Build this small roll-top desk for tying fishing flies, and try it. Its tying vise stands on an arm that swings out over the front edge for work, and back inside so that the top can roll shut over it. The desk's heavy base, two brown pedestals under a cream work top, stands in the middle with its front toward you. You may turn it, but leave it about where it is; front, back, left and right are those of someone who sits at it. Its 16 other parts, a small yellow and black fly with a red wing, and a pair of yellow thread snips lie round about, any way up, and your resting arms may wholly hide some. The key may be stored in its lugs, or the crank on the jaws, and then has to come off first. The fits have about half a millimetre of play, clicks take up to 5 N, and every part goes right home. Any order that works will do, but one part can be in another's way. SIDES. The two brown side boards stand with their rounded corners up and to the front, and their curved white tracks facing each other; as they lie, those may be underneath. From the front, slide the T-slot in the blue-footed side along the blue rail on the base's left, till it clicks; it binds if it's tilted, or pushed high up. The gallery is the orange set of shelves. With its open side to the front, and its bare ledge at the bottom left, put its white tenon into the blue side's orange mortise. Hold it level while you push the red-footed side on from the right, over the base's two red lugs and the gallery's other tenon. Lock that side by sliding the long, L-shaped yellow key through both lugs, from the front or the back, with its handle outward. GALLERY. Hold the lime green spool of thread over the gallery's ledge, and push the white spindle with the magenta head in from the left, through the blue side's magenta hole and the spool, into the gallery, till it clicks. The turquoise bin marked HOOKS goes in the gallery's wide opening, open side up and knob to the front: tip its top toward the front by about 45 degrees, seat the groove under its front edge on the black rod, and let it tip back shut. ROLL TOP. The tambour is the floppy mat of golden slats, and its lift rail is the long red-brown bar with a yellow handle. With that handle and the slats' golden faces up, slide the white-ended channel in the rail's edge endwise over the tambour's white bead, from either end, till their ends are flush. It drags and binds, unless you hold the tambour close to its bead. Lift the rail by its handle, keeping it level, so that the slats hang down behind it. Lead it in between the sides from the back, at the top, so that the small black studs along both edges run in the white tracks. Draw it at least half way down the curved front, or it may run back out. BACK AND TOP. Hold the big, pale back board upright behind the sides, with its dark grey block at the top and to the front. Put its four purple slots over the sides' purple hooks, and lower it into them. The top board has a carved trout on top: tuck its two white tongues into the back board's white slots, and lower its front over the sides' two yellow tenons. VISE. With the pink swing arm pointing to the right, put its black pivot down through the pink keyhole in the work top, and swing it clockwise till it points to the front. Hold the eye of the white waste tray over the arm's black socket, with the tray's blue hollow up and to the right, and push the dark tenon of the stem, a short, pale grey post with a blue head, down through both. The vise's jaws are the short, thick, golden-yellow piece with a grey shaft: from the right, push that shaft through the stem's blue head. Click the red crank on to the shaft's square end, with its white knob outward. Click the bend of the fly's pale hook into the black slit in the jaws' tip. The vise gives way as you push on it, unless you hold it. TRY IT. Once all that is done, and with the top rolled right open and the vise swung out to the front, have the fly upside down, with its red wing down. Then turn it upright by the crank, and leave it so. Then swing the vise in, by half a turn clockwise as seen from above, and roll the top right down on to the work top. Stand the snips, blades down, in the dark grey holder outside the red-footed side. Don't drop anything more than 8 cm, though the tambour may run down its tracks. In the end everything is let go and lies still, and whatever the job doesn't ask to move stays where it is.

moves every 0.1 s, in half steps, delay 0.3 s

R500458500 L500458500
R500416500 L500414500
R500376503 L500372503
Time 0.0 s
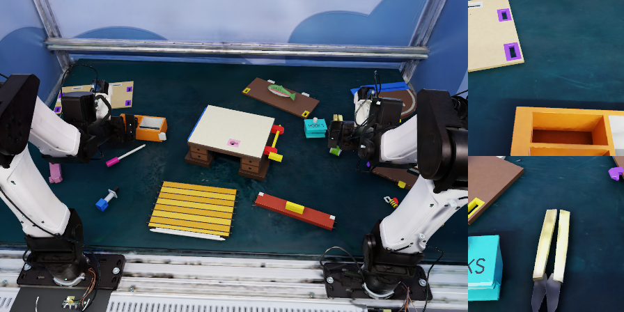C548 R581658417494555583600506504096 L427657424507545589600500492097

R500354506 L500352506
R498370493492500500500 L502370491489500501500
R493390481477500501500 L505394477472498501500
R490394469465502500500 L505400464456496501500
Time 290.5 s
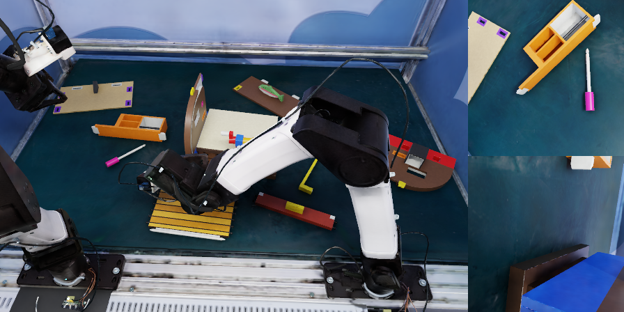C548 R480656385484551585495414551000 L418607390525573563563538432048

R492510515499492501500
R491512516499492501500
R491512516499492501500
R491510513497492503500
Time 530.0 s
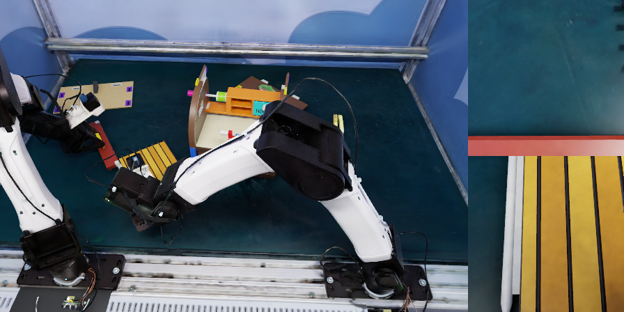C548 R457670364465577554585501553000 L418667412559570540552505415040

L496498507
L496498507
L496498507
L496498507
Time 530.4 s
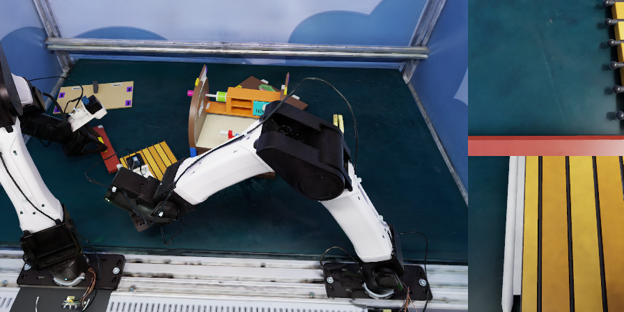C548 R457670364465577554585501553000 L419667411560571538551503414040

L496498507
L496500507
L496500507
L496500507
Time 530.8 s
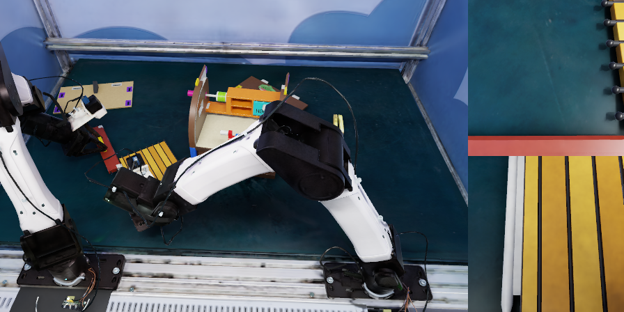C548 R457670364465577554585501553000 L419667411560571537551502414040

L499498499
L501498490501496499490
L508498483
L514498475
L518498468
L517498464
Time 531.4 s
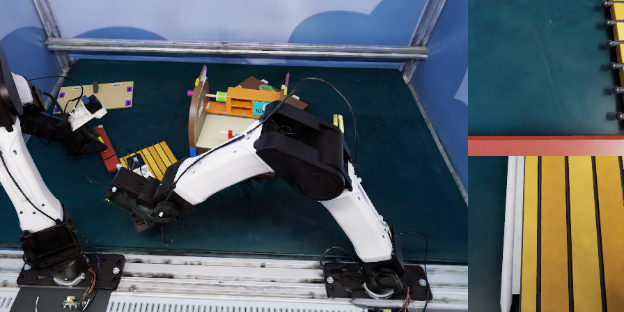C548 R457670364466577554585501553000 L419667411560571538551503414040

L517498464
L517498464
L517498464
L518498462
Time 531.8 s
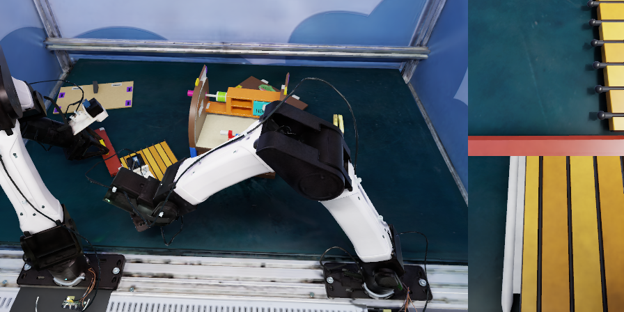C548 R457670364466577554585501553000 L421667408560570539552503414040

L516496471
L514498472
L514498475
L516498474
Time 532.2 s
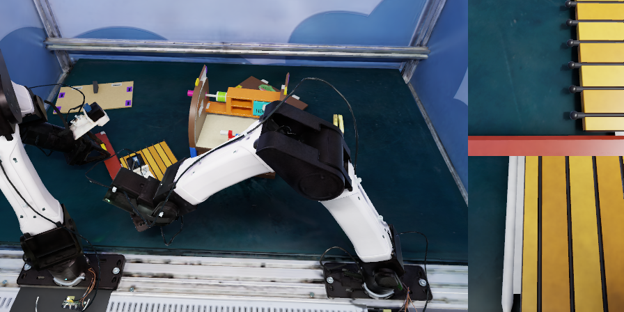C548 R457670364466577554585501552000 L423667404560570539552503415040

L517498472
L517498472
L516498471
L513498477
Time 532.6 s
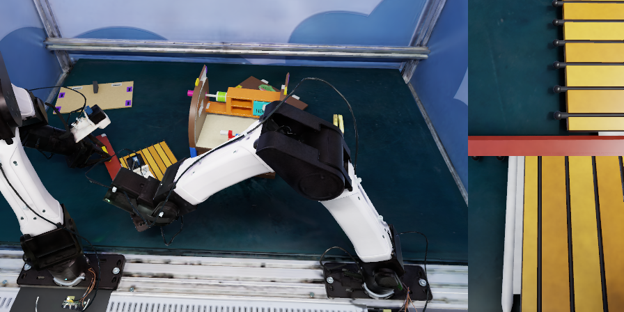C548 R457670364466577554585501552000 L424667402560570539552503415040

L510496482
L508496485
L508496485
L508498485
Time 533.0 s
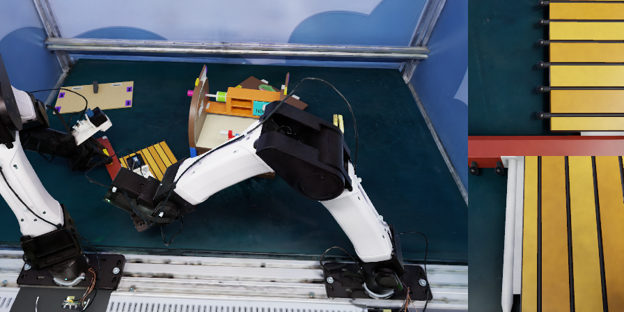C548 R457670364466577554585501552000 L425667400560570539552503415040

L508498485
L507496490
L504498493
L503498497
hold
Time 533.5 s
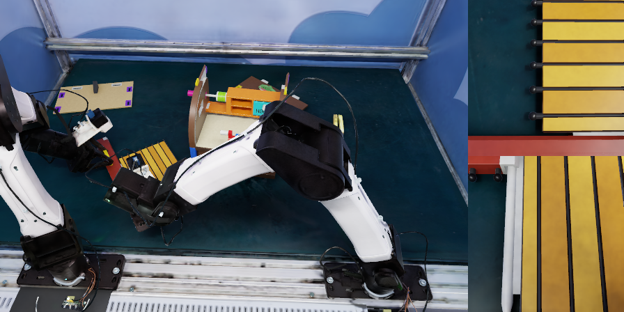C548 R457670364466577554585501552000 L426667399560570539552503415040

hold
L507498490
L512498481
L518498474
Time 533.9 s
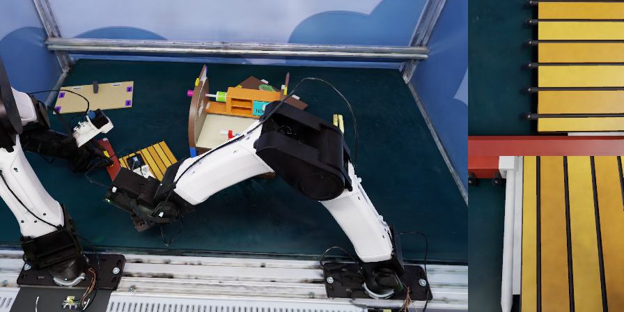C548 R457670364466577554585501552000 L426667398559571539552503415040

L518498474
L521498473
L523498472
L523498472
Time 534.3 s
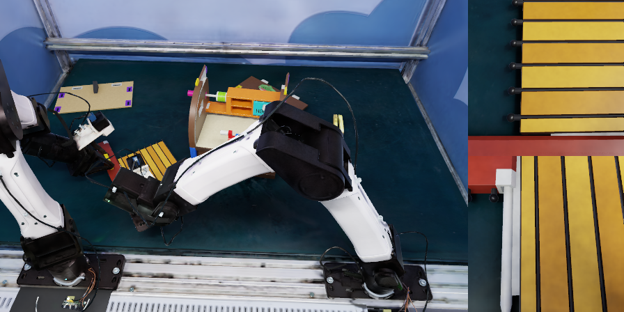C548 R457670364466577554585501552000 L428667394558571539553503415039

L524498470
L523498472
L524498473
L525498472
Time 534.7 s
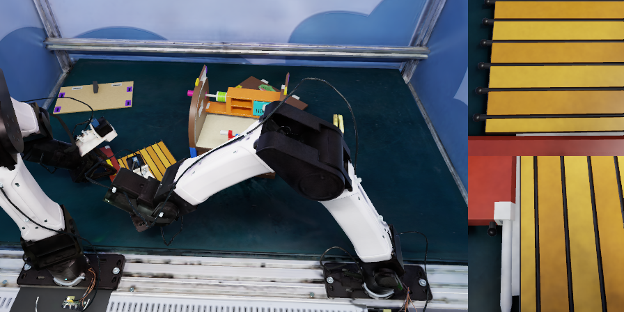C548 R457670364465577554585501553000 L430667390558571539554503416039

L524498470
L517498481
L515498484
L515498487
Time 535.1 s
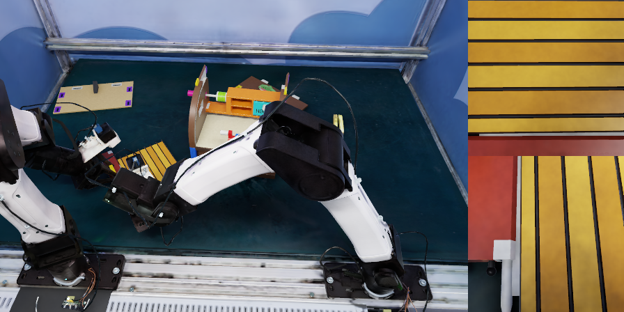C548 R457670364465576554585501553000 L434667385558572539553503415040

L516498485
L512498489
L511498491
L512498489
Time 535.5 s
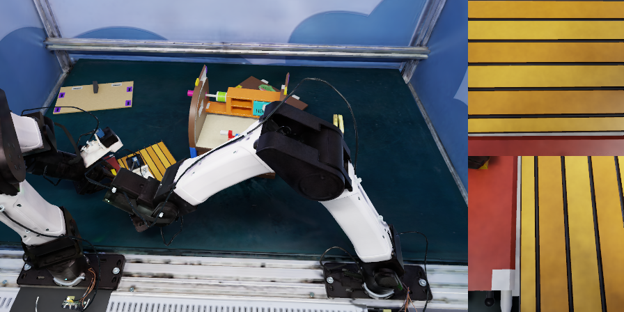C548 R457670364465576554585501553000 L435667382558571539553503415039

L513498485
L514498488
L508498494
L507498498
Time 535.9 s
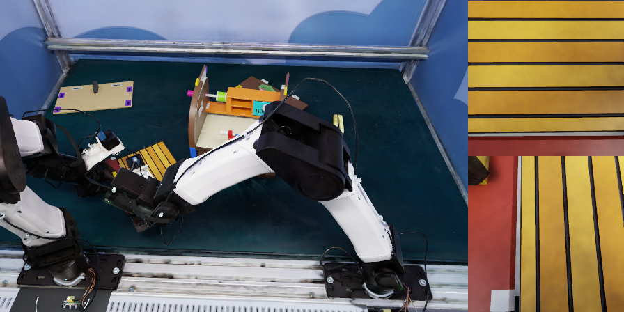C548 R457670364465576554585501553000 L436667380558571539553503415039

L504498501
L504498501
L504498501
L504498501
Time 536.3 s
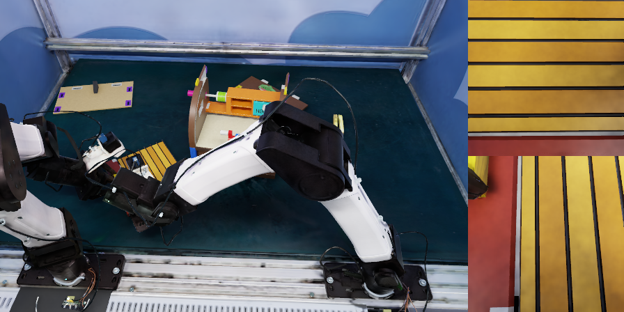C548 R457670364465576554585501553000 L437667379558571539553503415039

L504498501
L504498501
L504498501
L504498501
L504498501
L504498501
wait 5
L501498499
hold
hold
R510484482
R519468464
R518468465
R516452461
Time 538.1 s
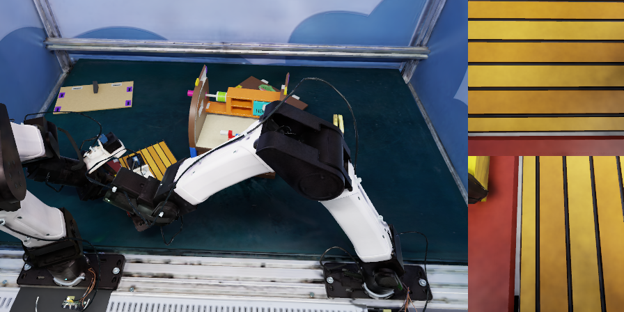C548 R457670364465577554585501552000 L438667379559571539552503415039

R514444461503500506500 L494500503
R509438460503500508500 L494500503
R498442469503500511500 L494500503
R497444473505500512500 L494500503
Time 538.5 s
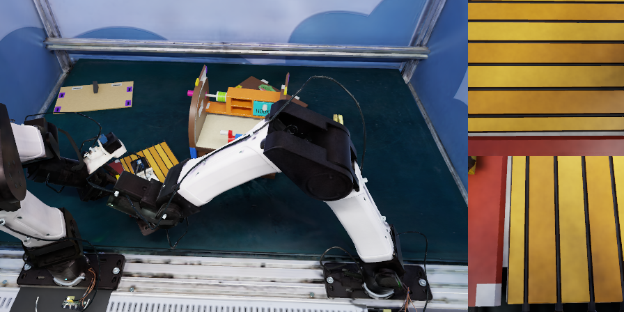C548 R462670361469579553585498552000 L439667378561570538552502415039

R497452476503502511500 L494500503
R499454475505500510500 L494502503
R494452473505500512500 L494502503
R495450476505500512500 L496502504
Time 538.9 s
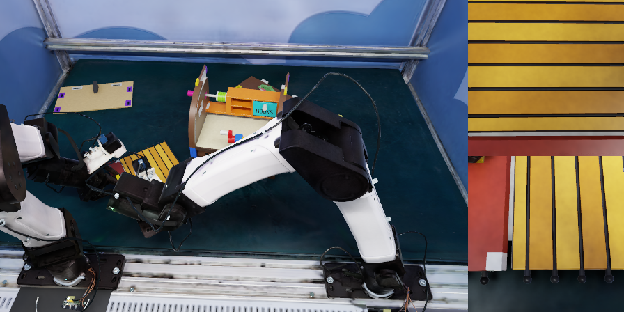C548 R464666358469579553585498552000 L439667378561570538552502415039

R496450478505500512500 L496500504
R495450479505500512500 L496500504
R493456481505500512500 L496500504
R491460483503500511500 L496500504
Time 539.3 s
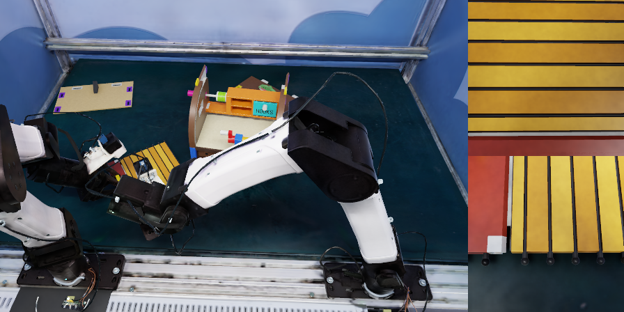C548 R465664355470579553585498552000 L439667378560570538552502415039

R489464485505500510500 L496500504
R488466486505500510500 L496500504
R485464487505498512500 L499500504
R482462487505498512500 L499498504
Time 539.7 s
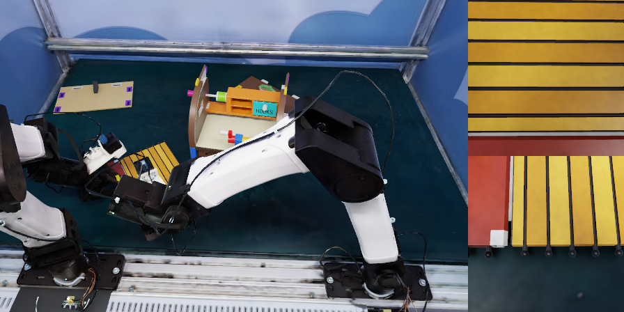C548 R466662354470579553586498552000 L439667378560570538552502415039

R484466491505498512500
R487474496503500511500
R489486501502500507500
R493496502
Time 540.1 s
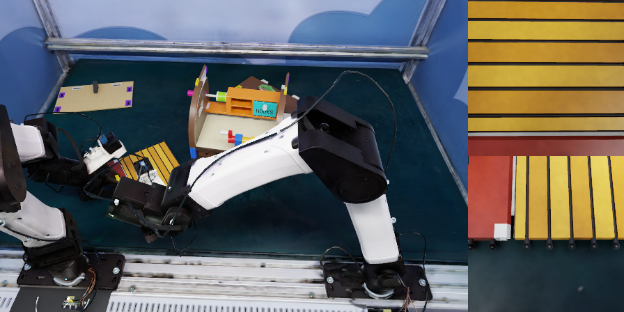C548 R466660353469578554585498552000 L438667378559571539552503415039

hold
hold
hold
hold
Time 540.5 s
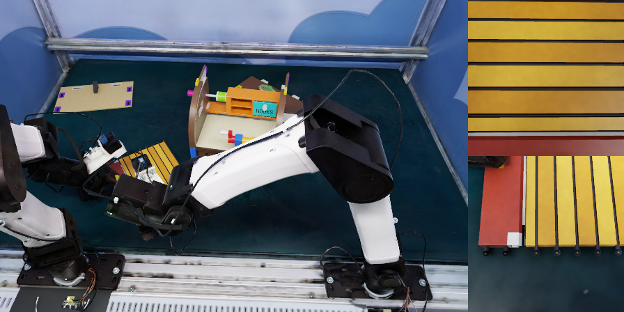C548 R465658353466577555585501552000 L438667378559571539552503415040

hold
hold
hold
hold
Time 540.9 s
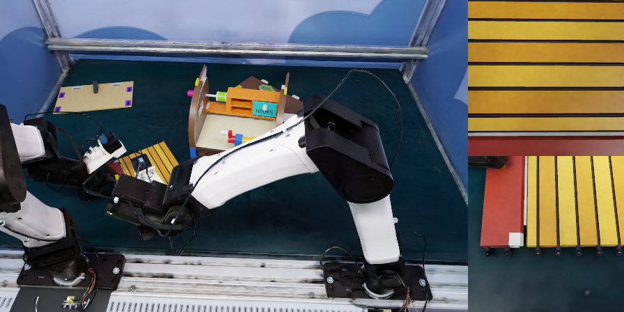C548 R464658353466576555585501552000 L438667378559571539552503415040

hold
R500472508 L501492501
R504444517 L503484503
R507418522 L504476504
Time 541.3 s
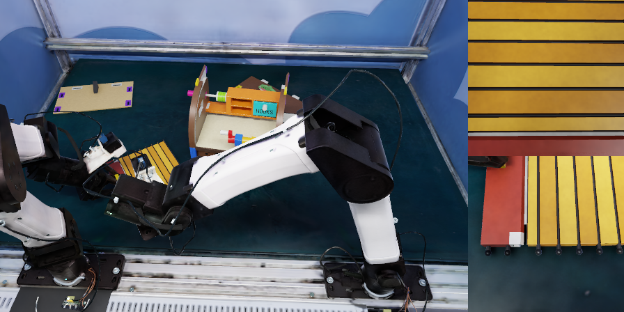C548 R464658353466576555585501552000 L438667379559571539553503415040

R511426521499498499500 L504478501
R520430534499494499500 L504478498
R526440543498490496500 L504478498
R528440552498486493500 L504474498
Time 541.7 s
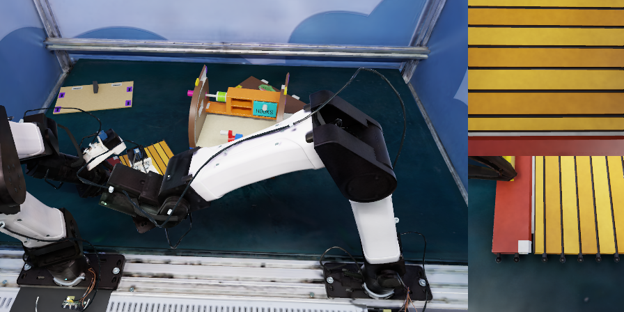C548 R463650354464575555585502552000 L438665380559570539552503415040

R520452540497488494500 L504480498
R519454542500484497500 L504480498
R524462548501480499500 L504480498
R530460562503478497500 L504474498
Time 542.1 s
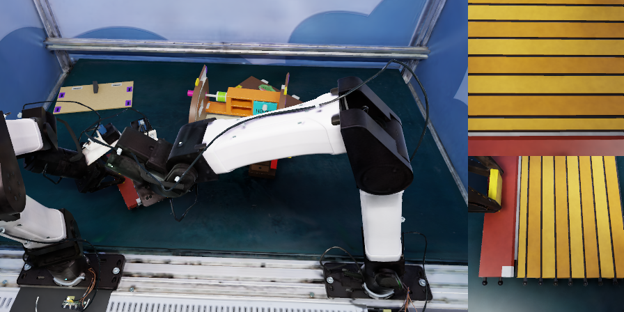C548 R466639364463575556585502553000 L439661380559570539552503415040

R525470550501482499500 L504478498
R525478547506480500500 L504478498
R527488548507476501500 L503478500
R533486559510474501500 L503474500
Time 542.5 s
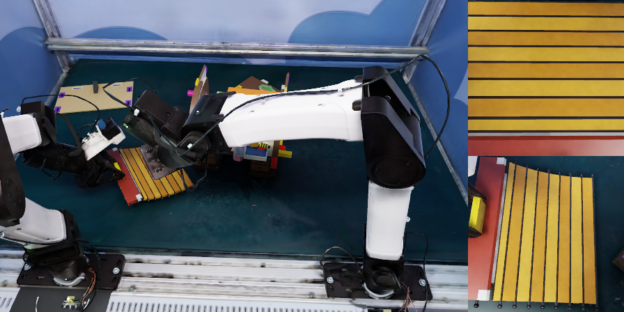C548 R470633372461574555582501557000 L439658381559570539552503415040

R525484553509480502500 L501478499
R522476550512478505500 L503478497501500499490
R525478547514476505500 L504478498
R535480553519474503500 L506474500
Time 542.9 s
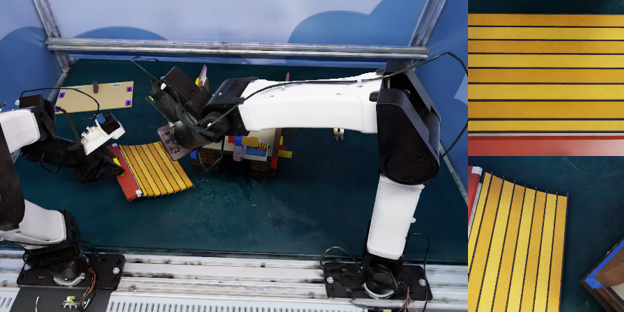C548 R475630382459572556579498562000 L440655381560570539552503415040

R529482545516478503500 L504476501
R528476544520478505500 L503476500
R530474541523474505500 L503474500
R541472548527474503500 L506470500
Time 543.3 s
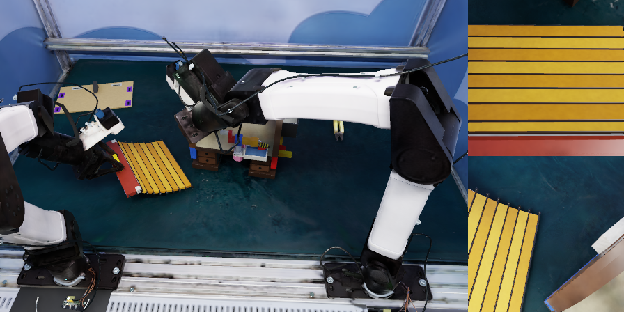C548 R483627393455567558575493566000 L440651382560570539552503415040

R533472541521478503500 L506476500
R532466537527478503500 L504476498
R534466534528476501500 L503476500
R547466537533476500500 L504470501
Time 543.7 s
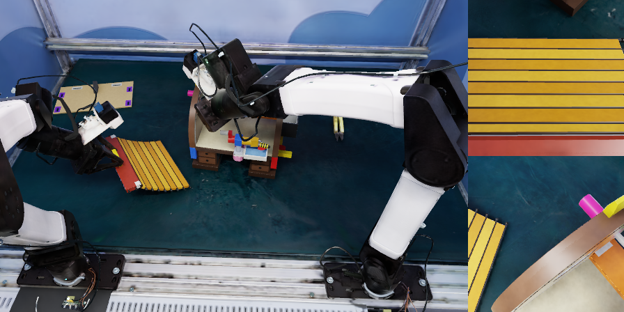C548 R490625400452562561571486570000 L440648382560570539552503415040

R536470532527482500500 L504476501
R535466527531480498500 L504476498
R538464524534478495500 L504474498501500499490
R546466523534478495500 L504470501
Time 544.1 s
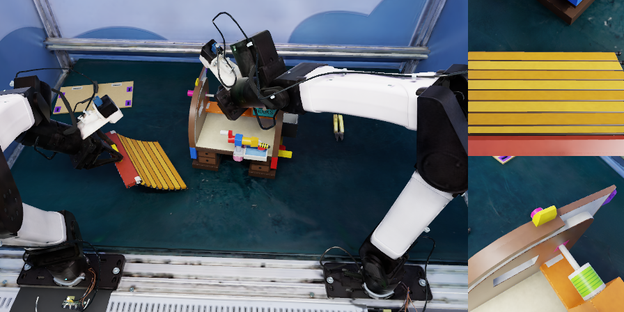C548 R498621408449555566567477571000 L441645383560570539552502415040

R559458527541482494500 L504466501
R558454523543480491500 L506464503
R546460515539480492500 L504468501
R550460513542482489500 L504468501
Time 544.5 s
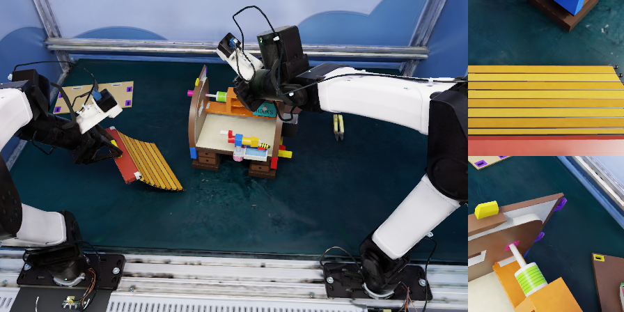C548 R507617413448548571562464569000 L441642383560570539553502415040

R554462509545482486500 L506470500
R543472504538484488500 L506476500
R547470502542484484500 L506478500
R551472500547484481500 L503478500
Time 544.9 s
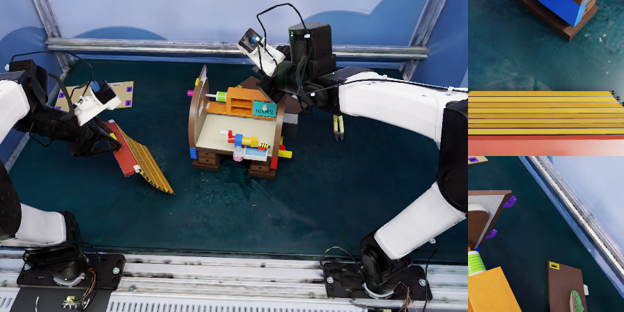C548 R518611418448537577557448564000 L442637384560570539553502415040

R566486495551488476500 L503474503
R569492492554488473500 L503472503
R557508487552488472500 L504472504
R545516486548488473500 L503476503
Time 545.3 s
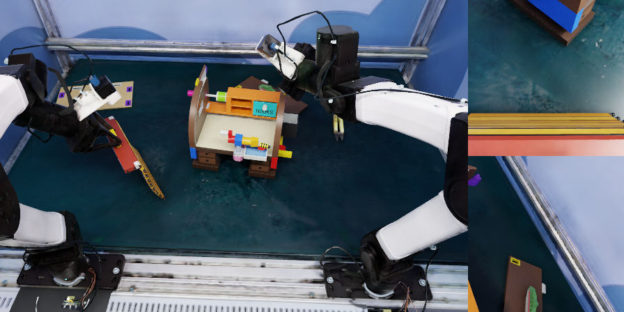C548 R529609419450528582551432554000 L442634384560570538553501415040

R528514484541488478500 L503480503
R513512485535488486500 L503482503
R505512488529490489500 L504484504
R502520491521490492500 L504484504
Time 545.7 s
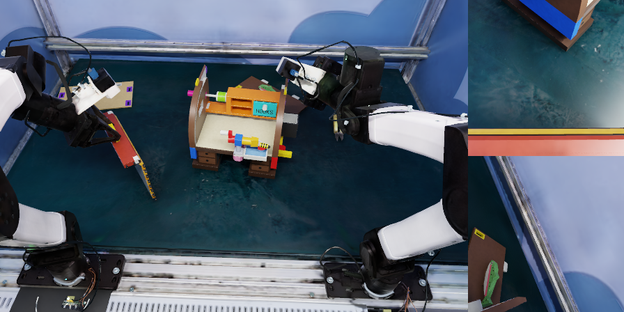C548 R541614419453519587540417539000 L442631384560570539553502415040

R500520494514492494500 L503486506
R498518493511492497500 L502486504
R497518492510492498500 L503484506
R497524492507492498500 L503484506
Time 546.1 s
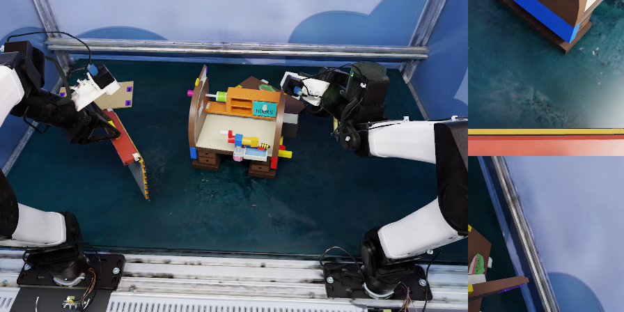C548 R544617418453512588534411530000 L443629384560570539553501415040

R498526493504494498500 L503484506
R497524492503494500500 L500484506
R497524492503494500500 L502484507
R497526492501494499500 L503482506
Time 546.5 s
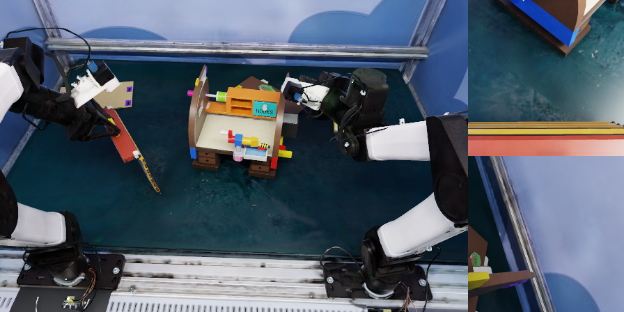C548 R544619418453509588533410527000 L443627385560570539553501415040

R497522492501494499500 L503486506
R497516492500494500500 L502490504
R497514492500494500500 L502494504
R497514492499494499500 L502496504
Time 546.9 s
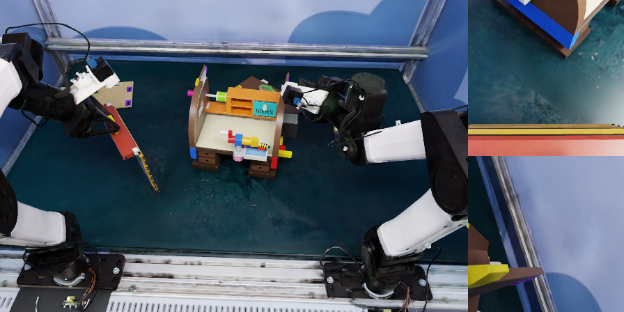C548 R544621418453508588533409526000 L443625385560570539553501415040

R497516492499494499500 L502494504
R497516492499494499500 L502494504
R497514492499494499500 L502494504
R497510494 L502496504
